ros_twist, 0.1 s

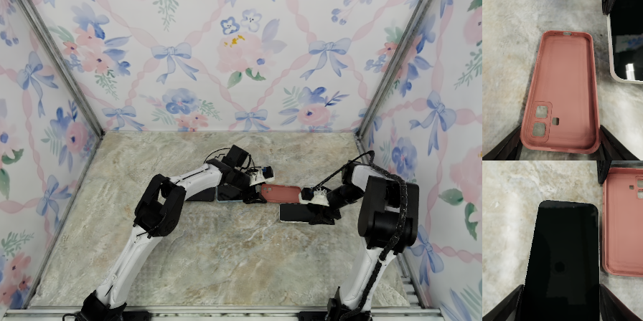R 331 -285 42, 0 59 -81, 100 0 0, 73. L 431 -129 13, 0 -75 -66, -100 0 0, 74. Camera -114 -45 872, 63 0 -78, 0 -100 0

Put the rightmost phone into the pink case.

right_twist: {linear: {x: 0.000, y: 0.000, z: 0.000}, angular: {x: 0.00, y: 0.00, z: 0.00}}
right_gripper: {position: 0.059}
left_twist: {linear: {x: 0.000, y: 0.000, z: 0.000}, angular: {x: 0.00, y: 0.00, z: 0.00}}
left_gripper: {position: 0.068}
